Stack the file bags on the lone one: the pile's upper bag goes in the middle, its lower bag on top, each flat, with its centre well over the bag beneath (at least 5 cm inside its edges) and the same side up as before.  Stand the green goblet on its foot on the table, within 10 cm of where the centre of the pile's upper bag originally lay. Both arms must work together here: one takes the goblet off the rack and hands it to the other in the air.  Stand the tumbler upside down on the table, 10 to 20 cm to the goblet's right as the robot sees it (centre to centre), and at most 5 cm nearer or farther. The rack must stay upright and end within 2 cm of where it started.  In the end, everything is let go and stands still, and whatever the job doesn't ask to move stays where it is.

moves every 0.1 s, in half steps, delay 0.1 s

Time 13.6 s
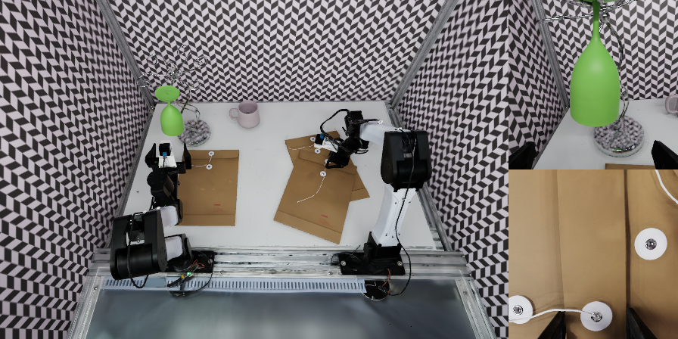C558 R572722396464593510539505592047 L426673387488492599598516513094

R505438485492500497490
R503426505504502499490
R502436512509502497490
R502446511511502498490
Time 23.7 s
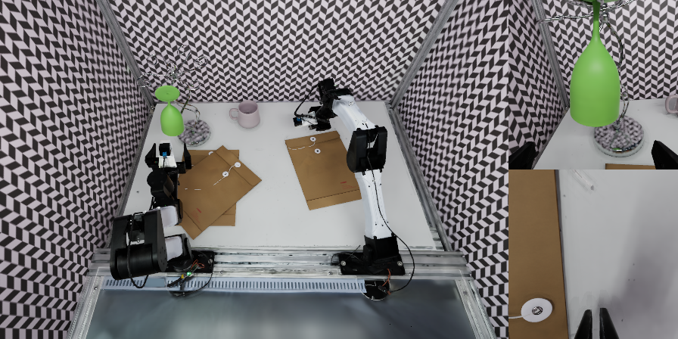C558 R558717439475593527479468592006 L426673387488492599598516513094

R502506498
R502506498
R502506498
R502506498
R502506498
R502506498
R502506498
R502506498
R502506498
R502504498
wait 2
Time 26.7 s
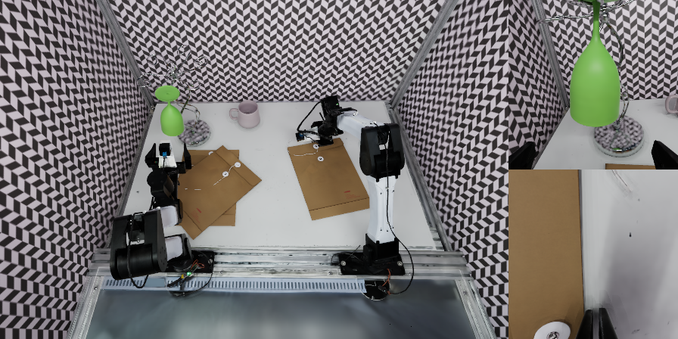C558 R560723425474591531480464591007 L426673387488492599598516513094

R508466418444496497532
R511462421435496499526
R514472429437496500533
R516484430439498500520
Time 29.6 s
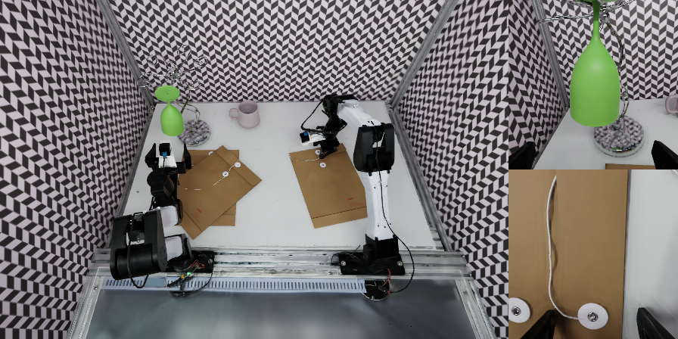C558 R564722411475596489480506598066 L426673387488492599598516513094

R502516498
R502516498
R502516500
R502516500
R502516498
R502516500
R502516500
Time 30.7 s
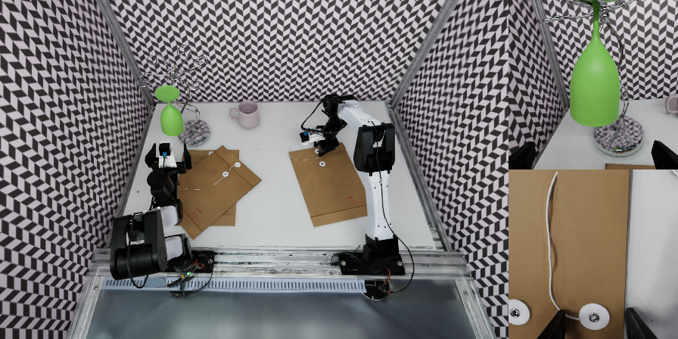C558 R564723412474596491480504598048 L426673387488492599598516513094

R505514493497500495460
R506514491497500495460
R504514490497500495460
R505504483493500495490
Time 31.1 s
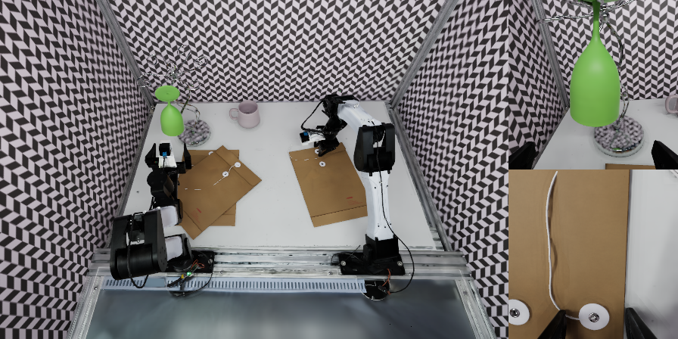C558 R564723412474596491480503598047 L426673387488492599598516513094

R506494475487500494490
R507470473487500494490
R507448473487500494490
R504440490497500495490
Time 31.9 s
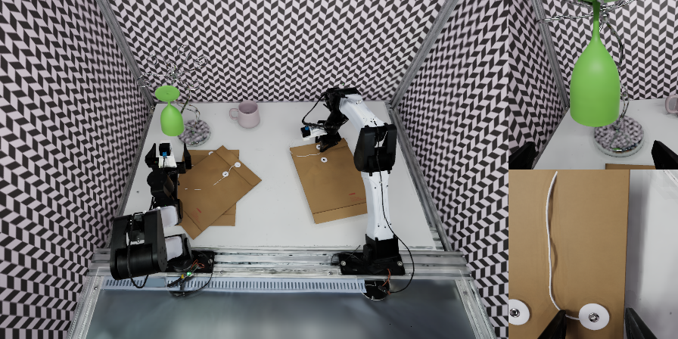C558 R564715412475596491480504598047 L426673387488492599598516513094

R504486490
R503486492
R503486494
R503486496
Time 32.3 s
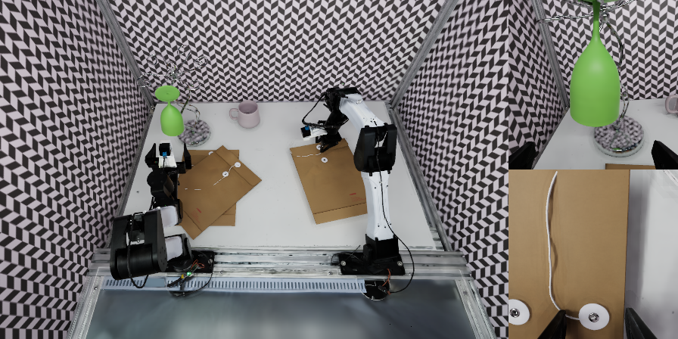C558 R564715411475596490480505598047 L426673387488492599598516513094

R502488500
R502494498
R500496500
hold
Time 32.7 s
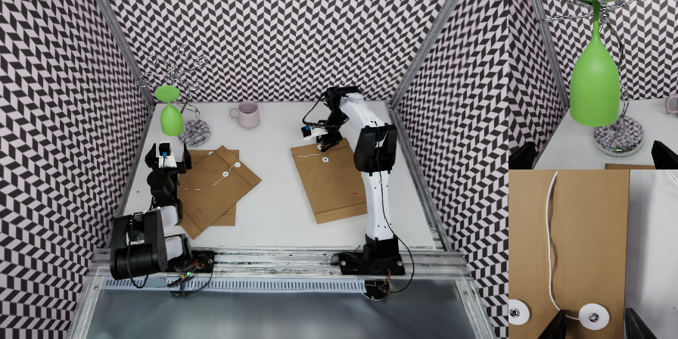C558 R565714411477597489480506598047 L426673387488492599598516513094

R500496502
hold
R500496502
R498496502
R498496502
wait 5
R477496506504518503490
R456494511506534503490
R411490499508552503490
R372484487508564503490
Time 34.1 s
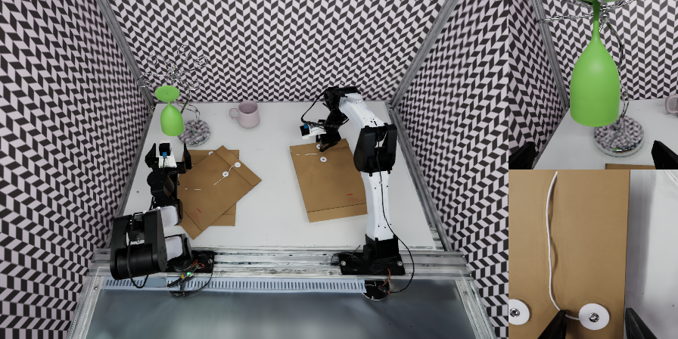C558 R563713411476597491489506599047 L426673387488492599598516513094

R346480476508570503490
R338478477510576504490
R346486478507580505490
R354494477505582505490
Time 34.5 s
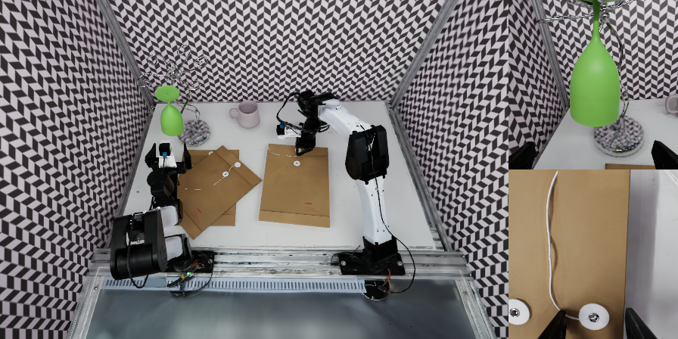C558 R538710404476597499517505598047 L426673387488492599598516513094

R360500474504584503490
R361504468502584500490
R362506465502582498490
R361512468502582498490
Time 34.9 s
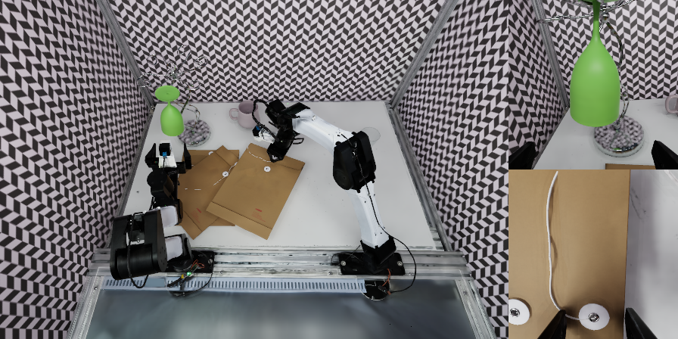C558 R517709396478597506546505589047 L426673387488492599598516513094

R365534473500578498490
R371552474498574498490
R402562492502548502490
R430564506505526509490
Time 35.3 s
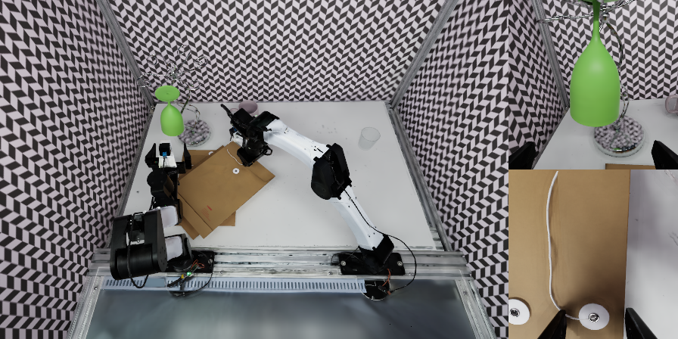C558 R489708389480597516574504567047 L426673387488492599598516513094

R469560513503512505490
R483558528505506505490
R494560521504504501490
R502564514501502496490
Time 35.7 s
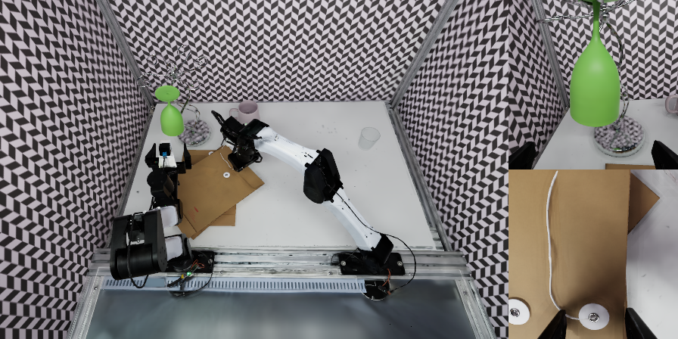C558 R484712387479596517578506563047 L426673387488492599598516513094

R502552512
R495538517
R495536517
R495536517
R495536517
R495536517
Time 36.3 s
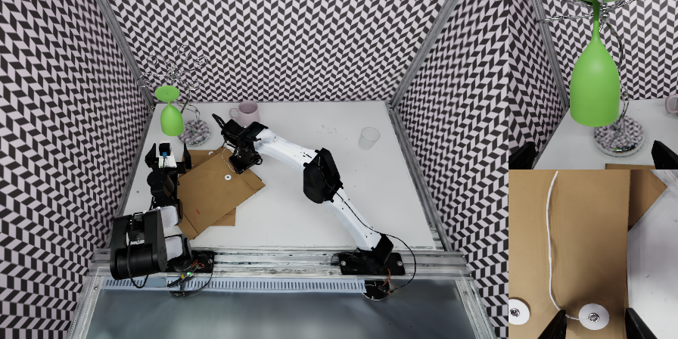C558 R484714386481597516578505563047 L426673387488492599598516513094

R495534515
R498528510
R499514506
R497500504
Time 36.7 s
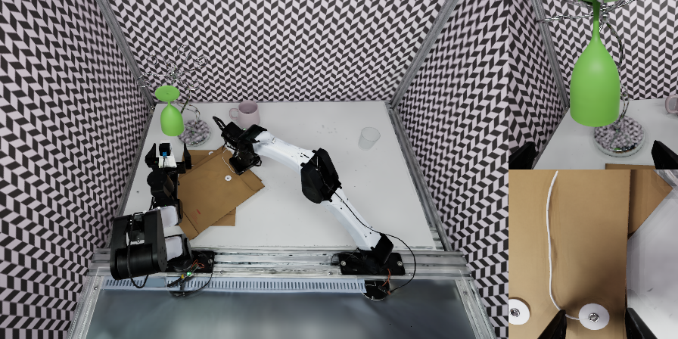C558 R484719388482597517578504562047 L426673387488492599598516513094

hold
hold
hold
hold
R502500498500500500514
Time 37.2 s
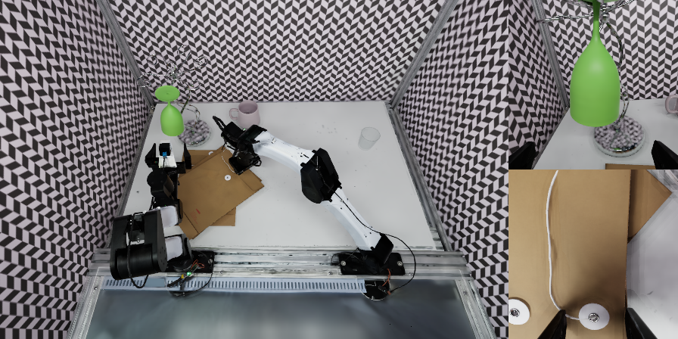C558 R484719388481597518578504562047 L426673387488492599598516513094

R502500498500500500512
R507502495496500497514 L499492506506498501500
R512500492497500495500 L496482513510498504500
R507484493498496498500 L492490537512498504500
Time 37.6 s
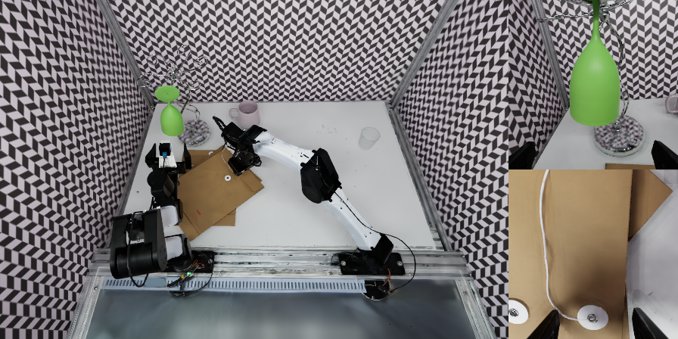C558 R484719388481597517578504562059 L426673387488492599598516513094

R503468494500494498500 L486490557513498504500
R487430508512484512500 L486494573512498504500
R470392523526476527500 L486490573512498504500
R492366523552452543500 L487486565512496504500
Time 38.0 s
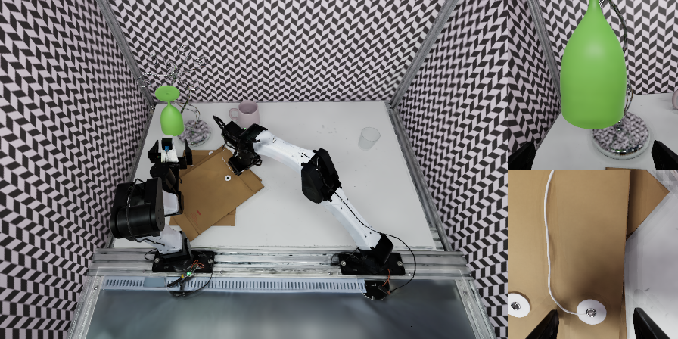C558 R484718388481597517577503564061 L424679397488496599598516512094

R513332520577432560500 L488496559505496505500
R537316510590418570500 L489498551
R526302525600412580500 L493496552
R527318523605410576500 L496492548
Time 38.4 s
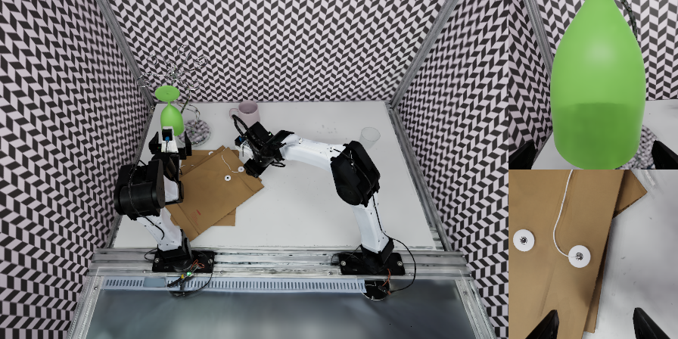C558 R495710384465590525560501580061 L422680406487495599598517513094

R537344508604408568500 L497492544
R541362499609416549505 L498492534
R542362493618422536505 L500496526502500502500
R535358486630432524510 L501500516
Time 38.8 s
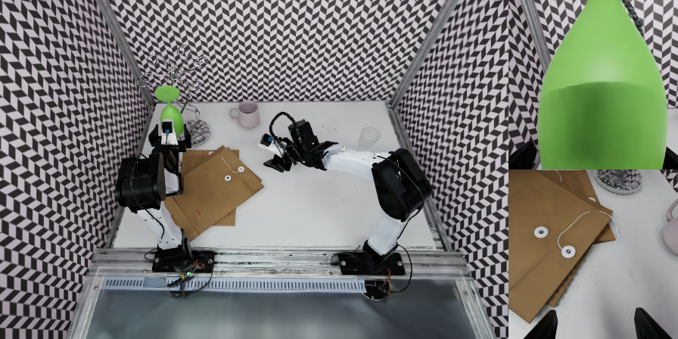C558 R511695388428559538528475593064 L421677413487491599597517514094

R536358480637438517508 L502502511
R539364472640442513512 L503500507
R547370471640444509508 L503500505
R552378468637448507511 L503500505
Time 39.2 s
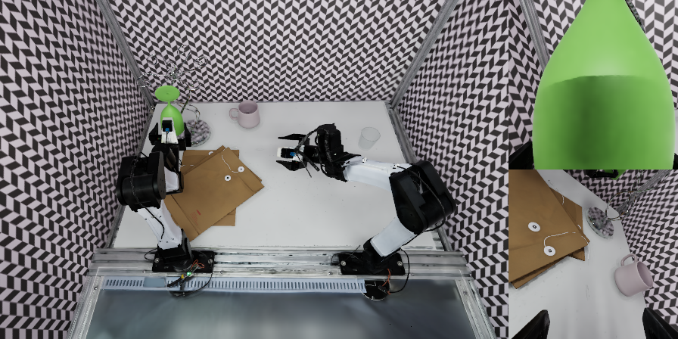C558 R519685387416535542510434575076 L421677414487492599598517514094

R553386462635448507508 L503500505
R545400461619454504509 L503500505
R539414462603460503505
R525440470571472502500
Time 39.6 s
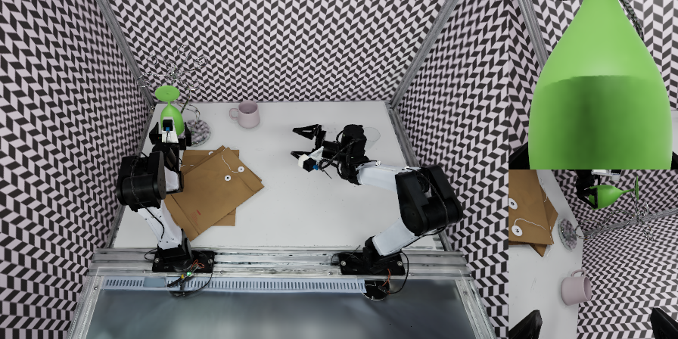C558 R531672387408509537500403524090 L422677415488491599597518514094

R518468479542482501500
R507486483522488500500
R501490484514490500500
R496490485510492502500
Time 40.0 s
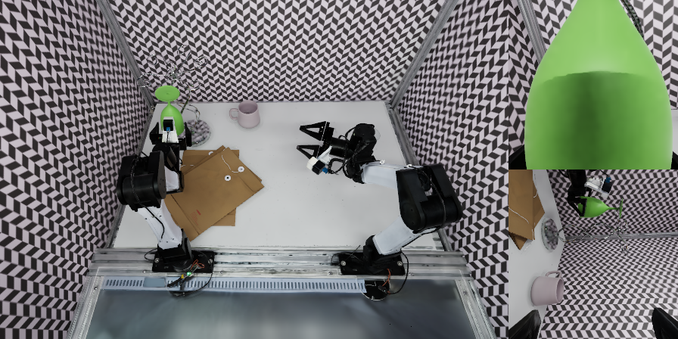C558 R535668386405501532500400504091 L422677415488492599597518514094

R496490485508494501500
R498492488506496501500
R498492488506496501500
R498492489504496501500
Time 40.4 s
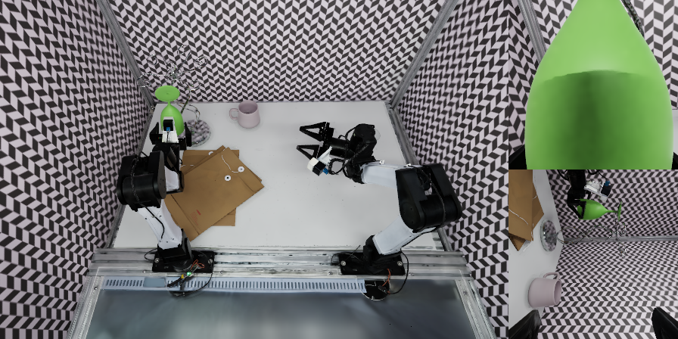C558 R534667386405500531500400502091 L421677415487492599597518514094

R497492491
R499492494
R499492496
R499492496
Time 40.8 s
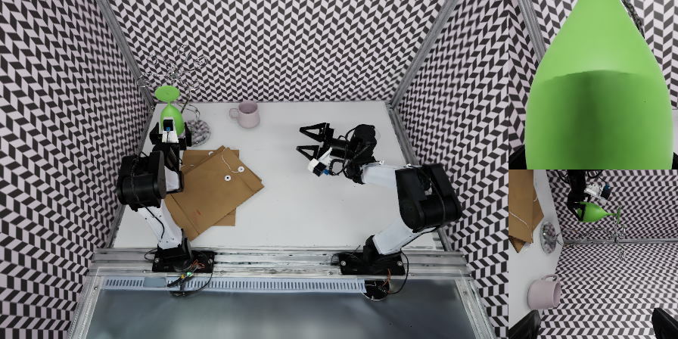C558 R534667385404500529500400501091 L421677415487492599597518514094

R500494498
hold
hold
hold
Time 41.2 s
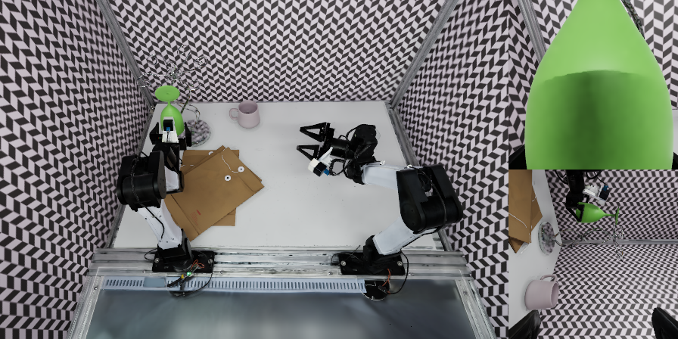C558 R534666385404500529500400500091 L421677415487492599597518514094

hold
L500498500502500500474
L500500500502500500474
L500498498502500500486
L500498498502500500487
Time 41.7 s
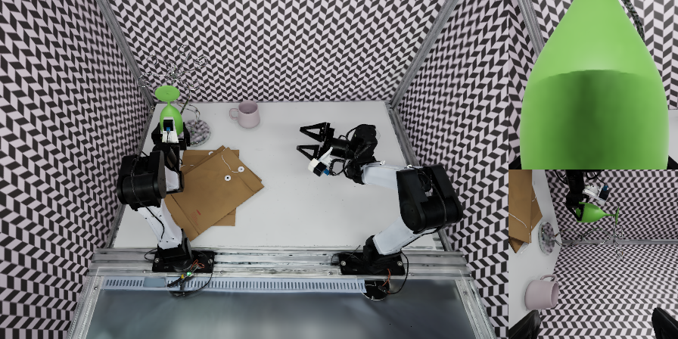C558 R534666385404500529500400500091 L421678415487492599597518514082

L500498498500500500487
L502490500502500500490
L504484503506502501490
L503472505508502501490
L505462507512502502490
L499460494510500502490
L493464481508498501490
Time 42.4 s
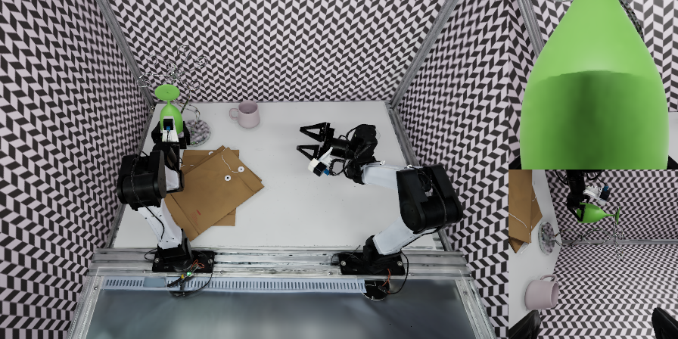C558 R534666385404500529500400500091 L422677416487491599597518514082

L485464471508496501490
L478466464508494501490
L473474467506492501490
L468478472506490501490
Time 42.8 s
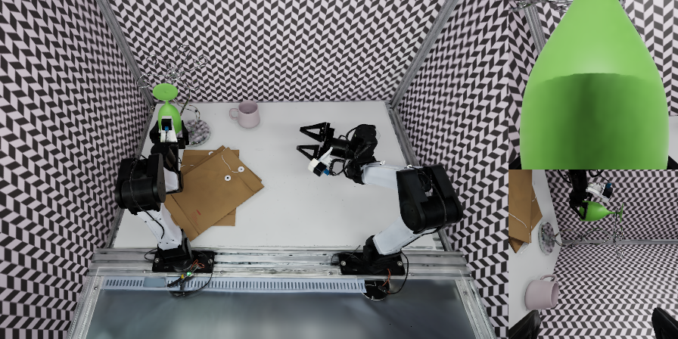C558 R534666385404500529500400500091 L421674414487488598597518515082

L466478482506492501490
L465478490506490501490
L466476498508492501490
L468474509508492501490
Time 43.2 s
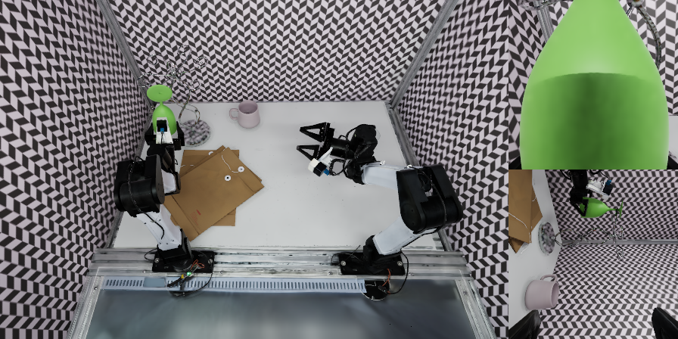C558 R534666385404500529500400500091 L416674412483489598596519519082

L466474519510492502490
L467478527508494499490
L476488533507496497490
L482490534505496493490
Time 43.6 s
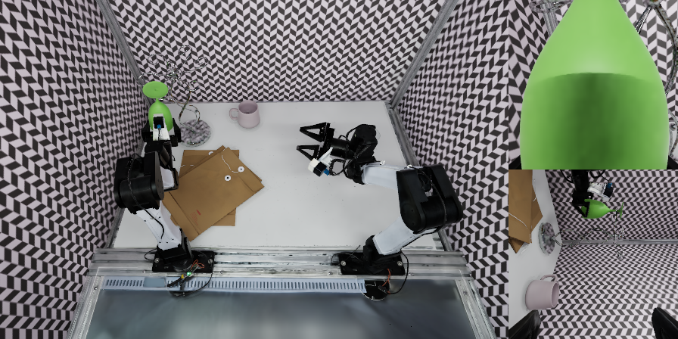C558 R534667385404500529500400500091 L413672415480487597596519522082

L497494532502498488490
L509496530500498486490
L526498529499502480490
L542502529498506475490
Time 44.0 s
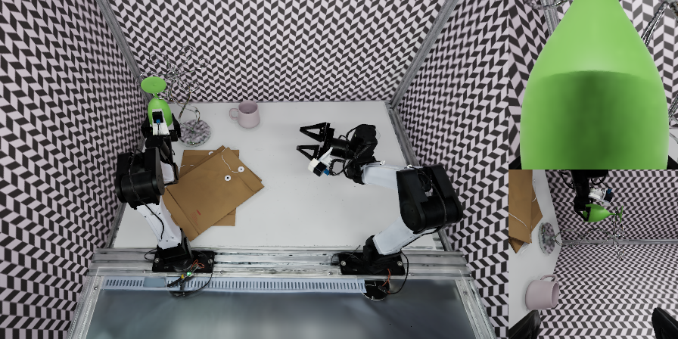C558 R534667384404500529500400500091 L412672420479487597596515523082

L553502523497508471490
L558502516497508471490
L558492506500504476490
L555480499505502483490
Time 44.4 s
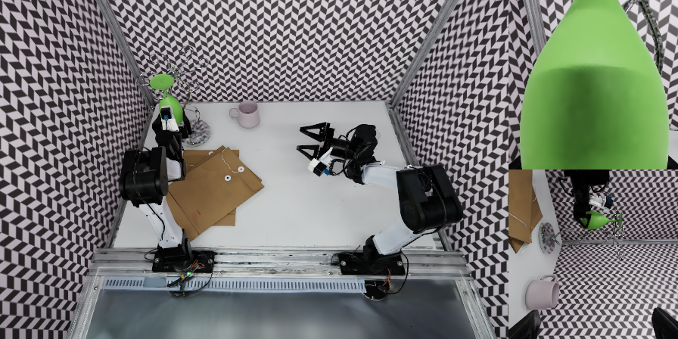C558 R534667384404500529500400500091 L423674424483492598598505517082

L546464490510498491490
L538454480514496498490
L528454464514496498490
L523460449512496498490
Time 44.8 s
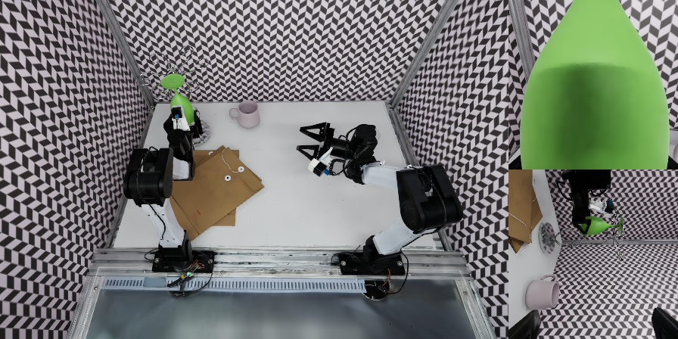C558 R534667384404500529500400500091 L432674424485493599599501515082

L517464434510496500490
L514464429510496500490
L512470441510500500490
L510476455508502499490
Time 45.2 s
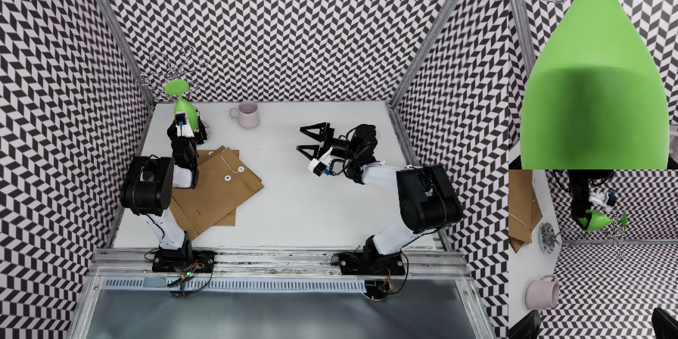C558 R534667384404500529500400500091 L436674417485493599599501515082

L504480474506502499490
L503478482506500499490
L500476488508500499490
L500478488506500499490
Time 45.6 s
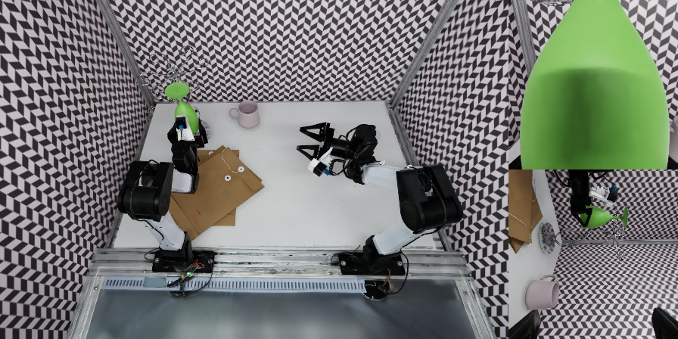C558 R534667384404500529500400500091 L438673413486493599599501514082

L498480489506500499490
L498480489506500499490
L497484491
L499490494
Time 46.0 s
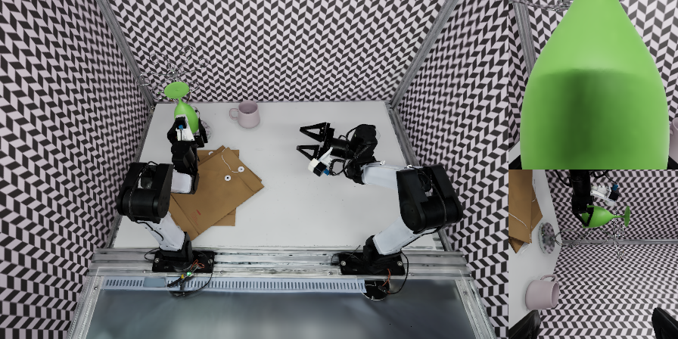C558 R534667384404500529500400500091 L438672412486492599599500514082

L499494496
L498494498
L498496500
hold
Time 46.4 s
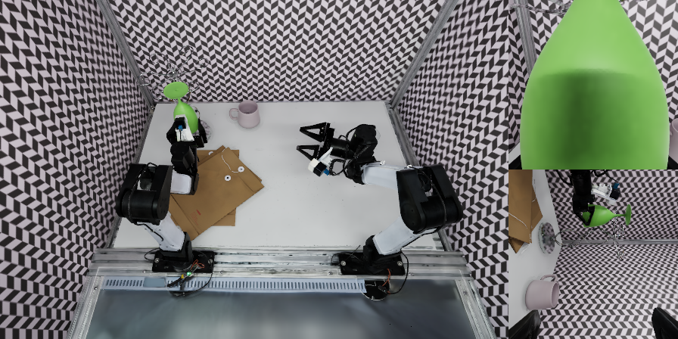C558 R534667384404500529500400500091 L438671411486491599599500514082

hold
hold
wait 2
L504510487494498497490
L509518473491496492490
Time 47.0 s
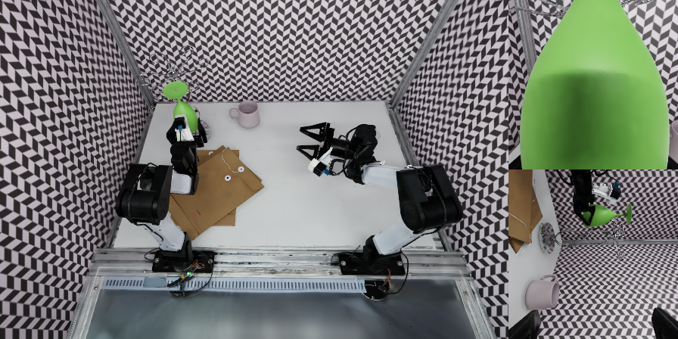C558 R534667384404500529500400500091 L438670411486490598599500514082

L533530447484500487490
L557540428476504484490
L598544421463520469490
L626544426452534457490
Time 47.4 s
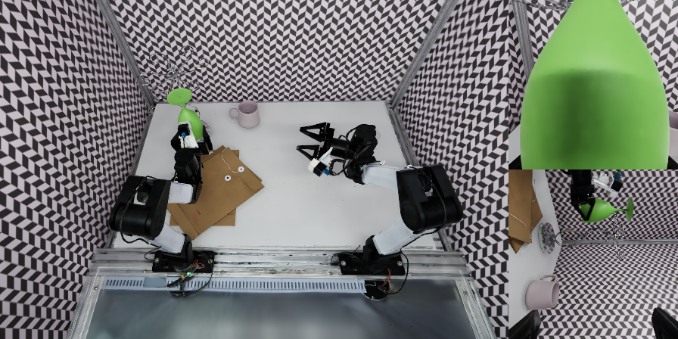C558 R534667384404500529500400500091 L445672402489495599599494510082

L645538431446542448490
L653546437440546445490
L657540445438550445490
L659528448440552445490
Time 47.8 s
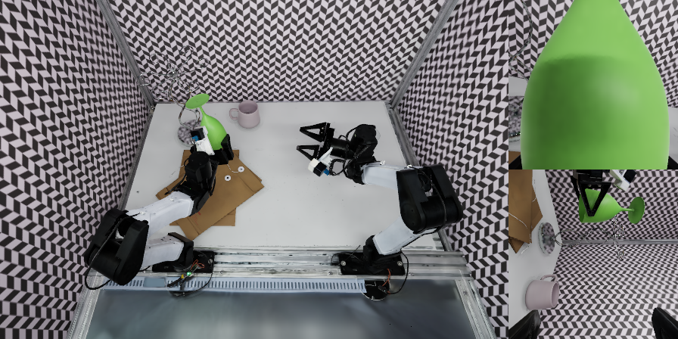C558 R534667384404500529500400500091 L469670391516511598594468488082

L636518454443554444490
L616506459445556442490
L599492468449556441490
L596476474453558439490
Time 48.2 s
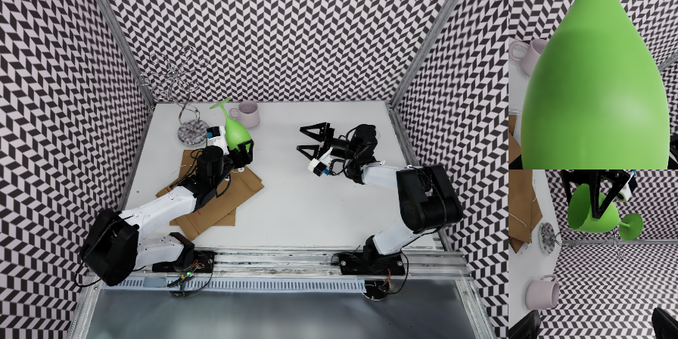C558 R534667384404500529500400500091 L490670384547524585575439475082

L595472476455560440490
L595470476455562440490
L594466473457562440490
L591456475460562438490
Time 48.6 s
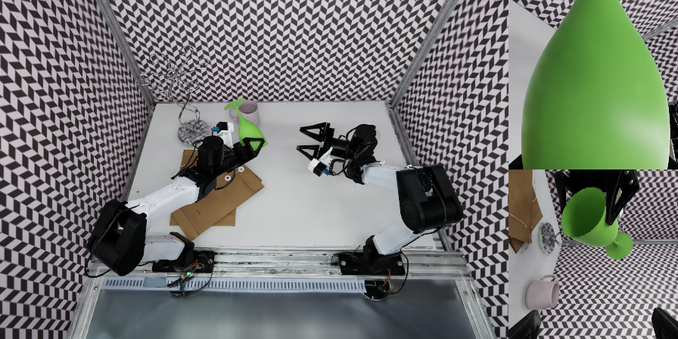C558 R534667384404500529500400500091 L502669382573524564548415477082

L588450474464562439490
L583448477466560439490
L572454480471552446490
L562458482473546453490
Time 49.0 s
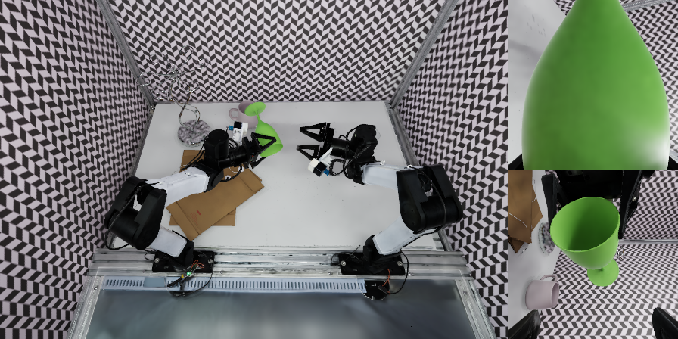C558 R534667384404500529500400500091 L514668380592512538517402490082

L546468492483532467490
L532478501491520480490
L520480503498512488490
L514482502501508492490
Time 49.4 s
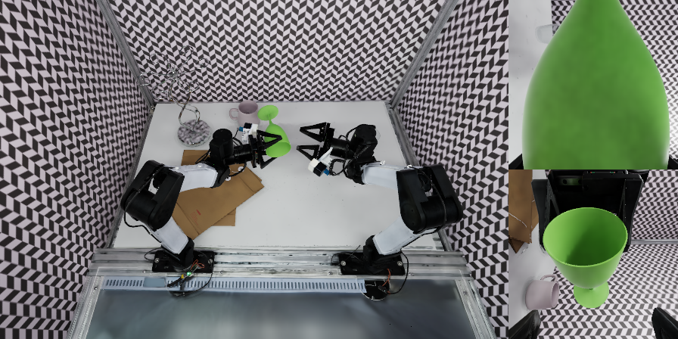C558 R534667384404500529500400500091 L520668379597502525502400501082

L512486502503506496490
L510490502
L510492504
L508498501
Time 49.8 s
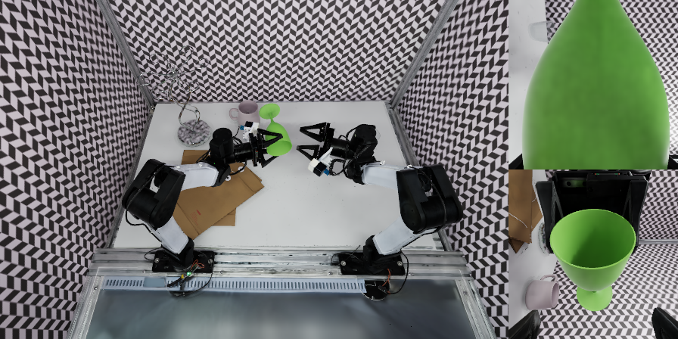C558 R534667384404500529500400500091 L520666379597500524499400500082

L506502501
L504504499
hold
hold
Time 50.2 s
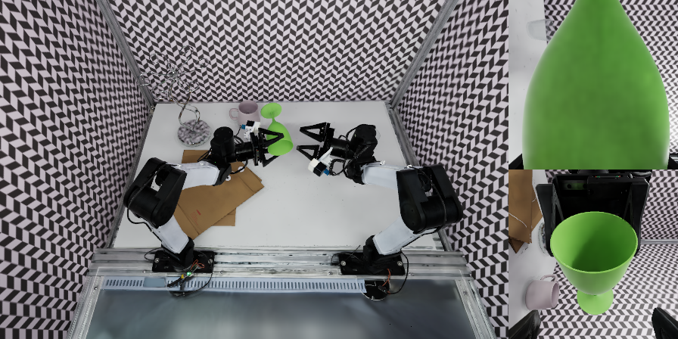C558 R534667384404500529500400500091 L521666380597499522499400500082

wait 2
R488502508498502500500
R479504519498506500500
R455502527496504499500
R431502535
R427502534
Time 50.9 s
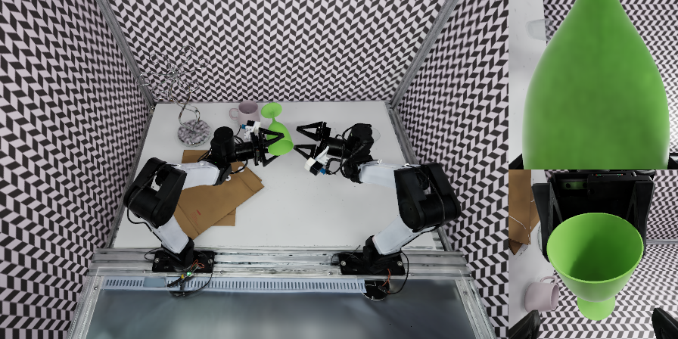C558 R530666386404500528500400501091 L522665380597499522499400500082

R434504533498504500500
R448504530
R455500527500504500500
R468500519
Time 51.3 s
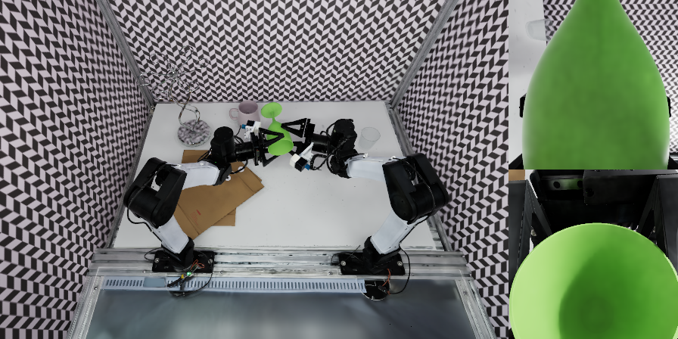C558 R519667389404500527500400501091 L522665380597499522499400500082

R476498512502502500500
R485500508502500500500
R489500506
R493500505502500500494
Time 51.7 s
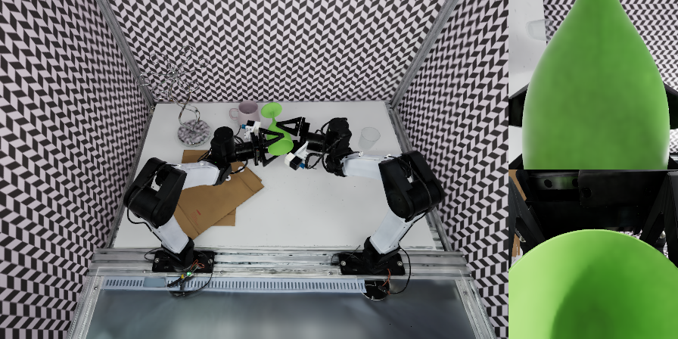C558 R516666390404500527500400501091 L522665380597499522499400500082

R493500505502500500494
R493500505
R493500505
R493500505
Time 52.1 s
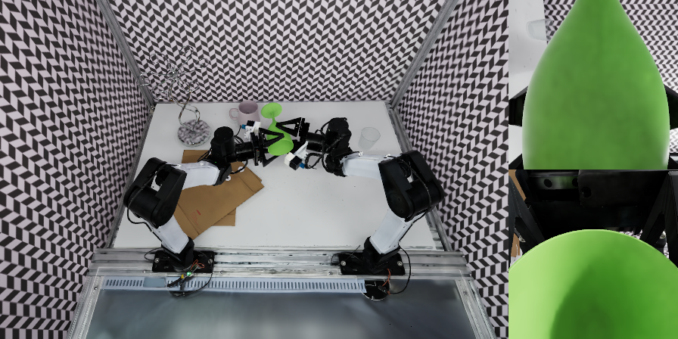C558 R516666390404500527500400501086 L522666380597499522499400500082

R495500505
R497498504502500500474
R499496504502500500474
R500496502502500500483
